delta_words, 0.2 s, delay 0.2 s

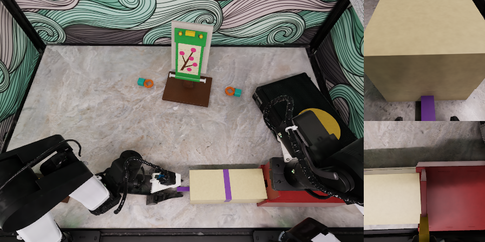R 239 536 139, 0 98 21, 100 0 -1, 7. L -1 690 140, 91 42 0, 0 1 -100, 40. Camera 708, 1 88 47, 100 -1 0

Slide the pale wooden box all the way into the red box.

R up 8 tipaway 1 tipleft 1 close 7 L down 5 ccw 1 tipleft 1 close 5
